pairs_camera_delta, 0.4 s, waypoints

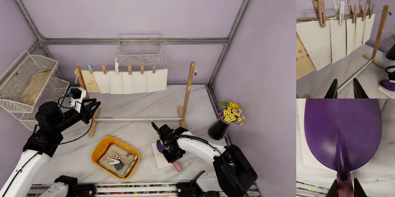R 131 325 819, 3 68 74, 87 -38 31, 23. L -231 18 668, 61 -48 63, 78 48 -40, 23. Camera 888, 1 -63 -77

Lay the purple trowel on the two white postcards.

R: position x=-30 y=-11 z=+18 rotation rx=+3.6 ry=+2.4 rz=+5.7 grip=-6 | L: position x=+0 y=+0 z=+0 rotation rx=+0.0 ry=-0.1 rz=-0.1 grip=+1
